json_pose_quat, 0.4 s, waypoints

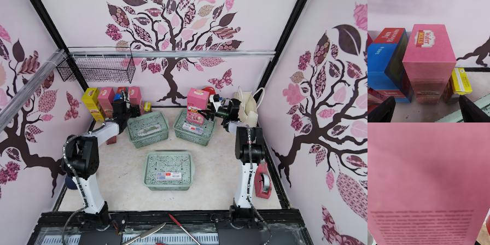R 537 -171 216, 36 93 0, 93 -36 2, 61. L 577 251 189, 92 1 -39, 1 -100 -1, 84. Camera -128 -59 891, 64 -1 -77, -1 -100 0
{"right": {"position": [0.537, -0.171, 0.216], "rotation": [0.394, -0.580, -0.403, -0.588], "gripper": 0.061}, "left": {"position": [0.577, 0.251, 0.189], "rotation": [0.007, -0.834, -0.002, -0.552], "gripper": 0.084}}

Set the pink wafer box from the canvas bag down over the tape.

{"right": {"gripper": 0.027}, "left": {"position": [0.588, 0.249, 0.184], "rotation": [0.001, -0.833, -0.001, -0.554]}}
